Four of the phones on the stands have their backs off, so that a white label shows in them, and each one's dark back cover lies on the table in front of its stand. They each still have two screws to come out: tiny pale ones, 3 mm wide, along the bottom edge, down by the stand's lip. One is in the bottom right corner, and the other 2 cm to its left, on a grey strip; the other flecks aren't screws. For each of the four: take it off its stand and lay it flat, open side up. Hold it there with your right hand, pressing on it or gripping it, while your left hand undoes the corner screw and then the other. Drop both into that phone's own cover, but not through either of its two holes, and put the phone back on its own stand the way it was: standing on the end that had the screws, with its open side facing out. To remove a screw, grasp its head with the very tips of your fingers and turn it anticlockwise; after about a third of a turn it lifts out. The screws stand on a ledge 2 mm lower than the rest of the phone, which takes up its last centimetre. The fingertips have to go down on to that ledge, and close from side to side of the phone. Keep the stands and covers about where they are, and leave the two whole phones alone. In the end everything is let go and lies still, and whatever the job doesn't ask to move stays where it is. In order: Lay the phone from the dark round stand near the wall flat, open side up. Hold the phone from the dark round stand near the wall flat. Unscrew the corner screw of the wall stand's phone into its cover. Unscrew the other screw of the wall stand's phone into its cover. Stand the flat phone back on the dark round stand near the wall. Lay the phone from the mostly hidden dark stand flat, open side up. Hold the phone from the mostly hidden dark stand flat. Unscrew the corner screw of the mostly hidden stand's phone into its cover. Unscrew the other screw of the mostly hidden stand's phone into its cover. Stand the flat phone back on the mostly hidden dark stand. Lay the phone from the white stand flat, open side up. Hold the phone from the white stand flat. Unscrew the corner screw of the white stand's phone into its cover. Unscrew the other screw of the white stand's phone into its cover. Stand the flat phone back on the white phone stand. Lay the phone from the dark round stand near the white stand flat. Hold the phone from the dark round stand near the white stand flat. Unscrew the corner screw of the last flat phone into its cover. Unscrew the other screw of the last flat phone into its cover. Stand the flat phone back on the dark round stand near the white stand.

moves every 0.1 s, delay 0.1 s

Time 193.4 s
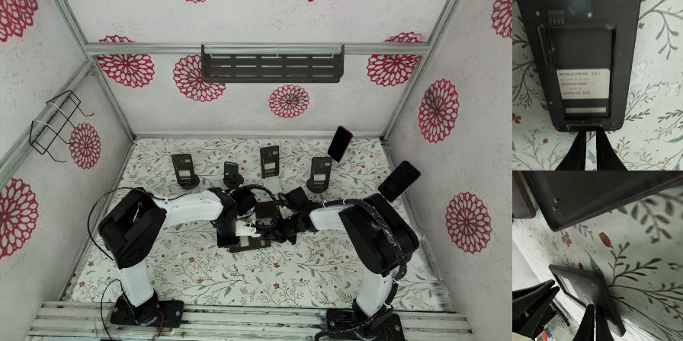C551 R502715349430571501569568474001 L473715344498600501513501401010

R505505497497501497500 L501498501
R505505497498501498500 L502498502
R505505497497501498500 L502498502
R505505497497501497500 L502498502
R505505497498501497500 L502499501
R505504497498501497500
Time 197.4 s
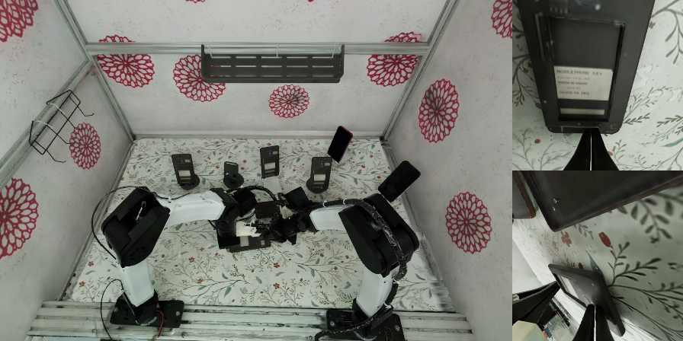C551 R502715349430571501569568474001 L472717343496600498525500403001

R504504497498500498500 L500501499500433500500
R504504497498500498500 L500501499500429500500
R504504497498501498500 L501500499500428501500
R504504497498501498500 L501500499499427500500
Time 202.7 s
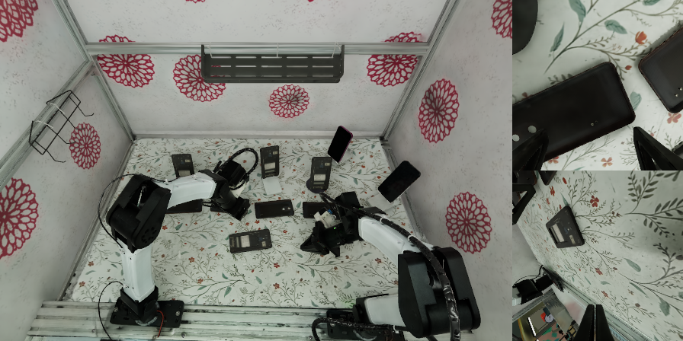C551 R531700333430571501569568475001 L475715376514596523584500446086

hold
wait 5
L501493500
L501487501
L504479497499504501500
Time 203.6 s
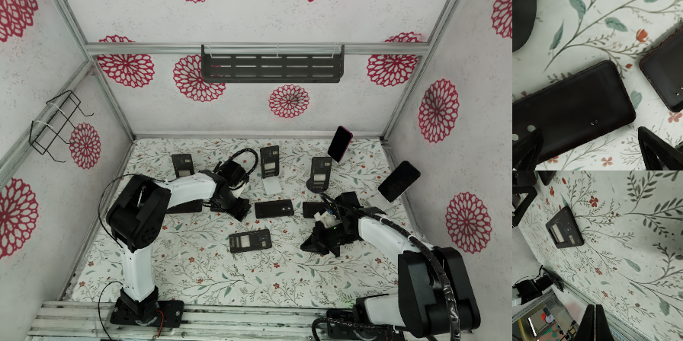C551 R531700333430571501569568474001 L475715375514597522584500446093

L508470495500508502500
L517470488499518505500
L523473479497525507500
L531480465493535512500
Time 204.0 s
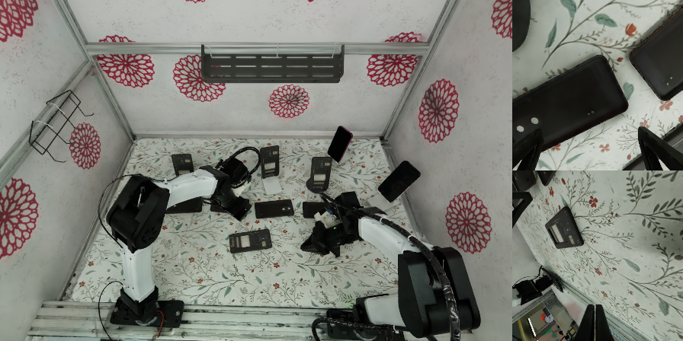C551 R531700333430571501569568474001 L477711373511598518579502439093

L534488456490541516500
L532496452488542519500
L527502449486541521500
L518502455487534520500
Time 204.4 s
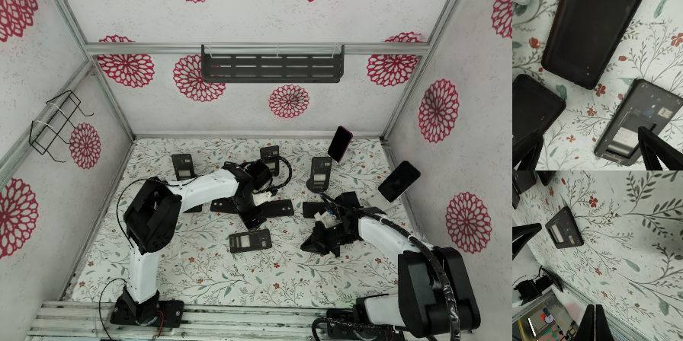C551 R531700333430571501569568474001 L491707361505600508548504412093

L514499462489528518500
L507500472492520513500
L504503480495514510500
L500505489497508507500
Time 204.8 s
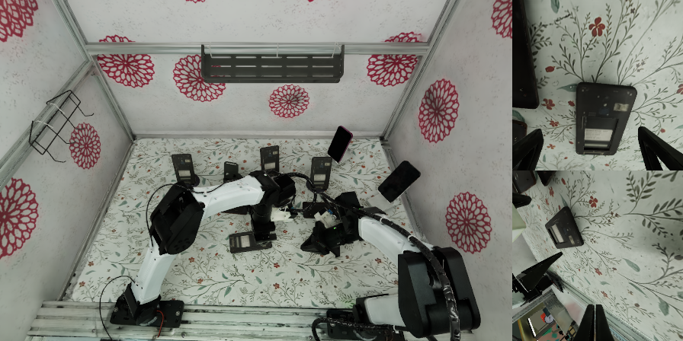C551 R531700333430571501569568474001 L498709351493600500523501403093

L500506495499505504500
L500503499500503502500
hold
hold
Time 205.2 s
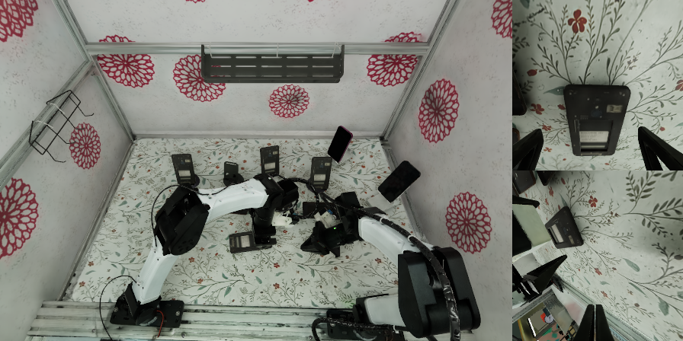C551 R531700333430571501569568474001 L498710349488599498517500401093

L499500498
L499500498
L499500498
L500500498
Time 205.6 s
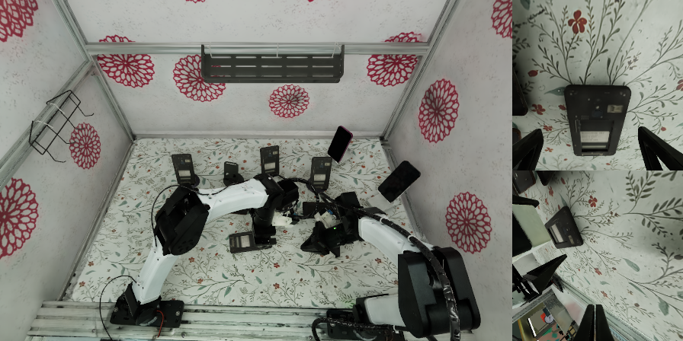C551 R531700333430571501569568474001 L498710349488599499516500401093

hold
hold
hold
hold
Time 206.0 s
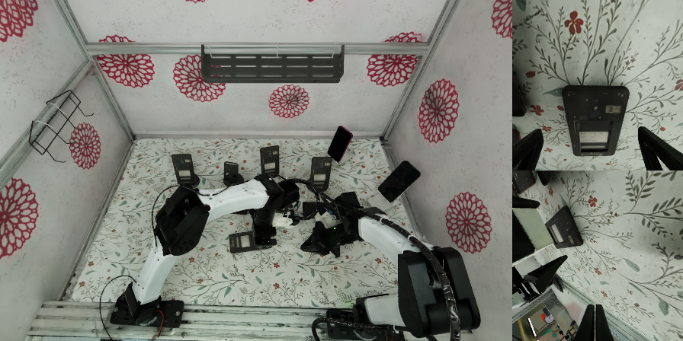C551 R531700333430571501569568474001 L498711349488599499515500401093

hold
hold
hold
hold
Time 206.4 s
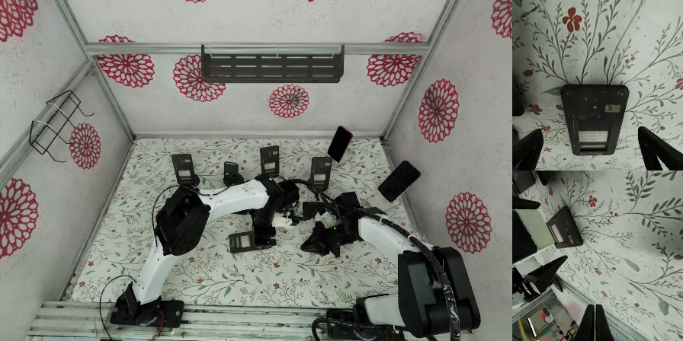C551 R531700333430571501569568474001 L498711349487599498515500401093

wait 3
L503505500
L505511499501501500500
L505518499
L505522499
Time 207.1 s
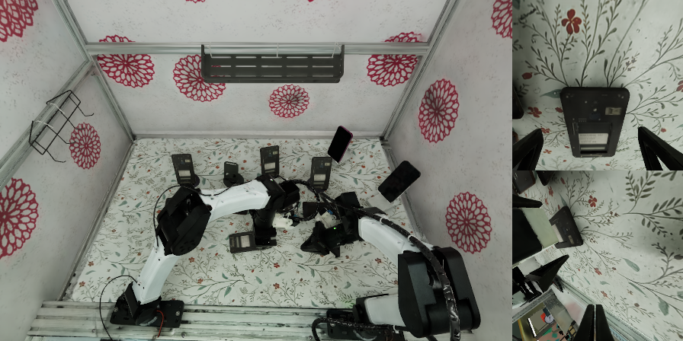C551 R531700333430571501569568474001 L499712349487599498514500401093

L501520499
L498518498499500500500
L497512498
L498508499
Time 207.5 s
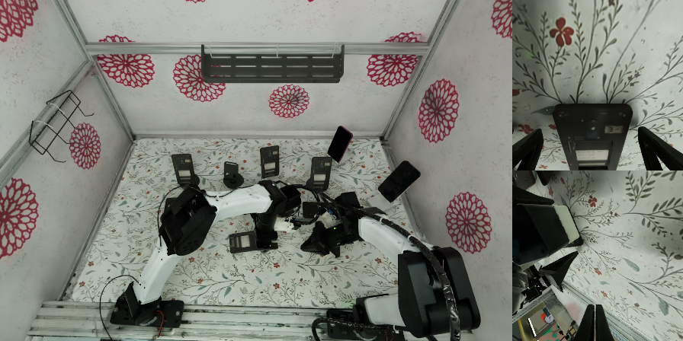C551 R531700333430571501569568474001 L500716348487599499514501401093

L498507499
L497506498
L497506498
L497506498
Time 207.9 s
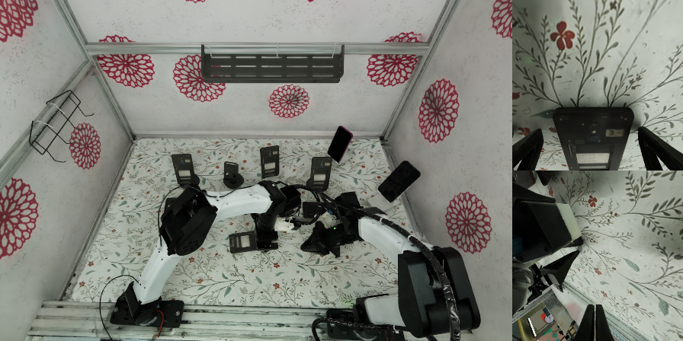C551 R531700333430571501569568474001 L500717349488599499514501401093

L497505498
L498503498
L499502499
hold
